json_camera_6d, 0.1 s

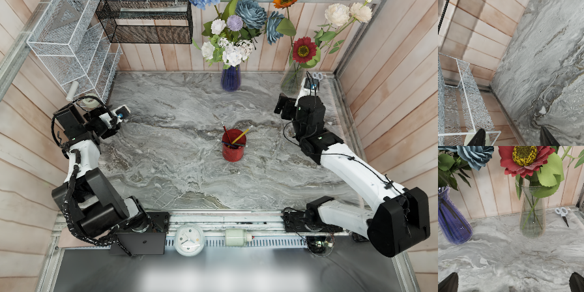R 262 -164 803, 7 -69 72, 99 14 4, 94. L -380 -119 845, 18 -56 81, 45 78 44, 47. Camera 881, 0 -48 -88
{"right": {"position": [0.262, -0.164, 0.803], "rotation": [0.130, -0.708, -0.694, 0.989, 0.145, 0.038], "gripper": 0.094}, "left": {"position": [-0.380, -0.119, 0.845], "rotation": [0.873, -0.290, -0.392, 0.455, 0.776, 0.437], "gripper": 0.047}}

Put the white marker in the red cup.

{"right": {"position": [0.262, -0.164, 0.803], "rotation": [0.131, -0.708, -0.694, 0.989, 0.145, 0.038], "gripper": 0.094}, "left": {"position": [-0.452, -0.132, 0.824], "rotation": [0.965, -0.138, -0.221, 0.257, 0.643, 0.722], "gripper": 0.050}}
